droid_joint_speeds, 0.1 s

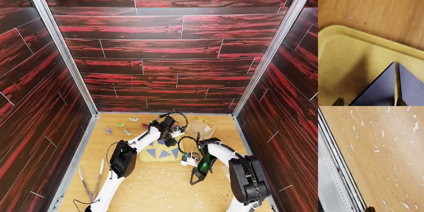R joints 12 104 64 -79 -37 -46, 180 -156 82, -52 50 -69, 53 -44 -72, 0. L joints -37 140 122 -47 12 29, 440 -62 48, 20 -41 -89, -92 -39 -3, 47. Camera -57 -1 888, 70 4 -71, 4 -100 -1

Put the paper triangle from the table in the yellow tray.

[0.00, 0.00, 0.00, 0.00, 0.00, 0.00, 1.00, 0.01, 0.30, 0.51, -0.26, 0.00, -0.01, 0.59]
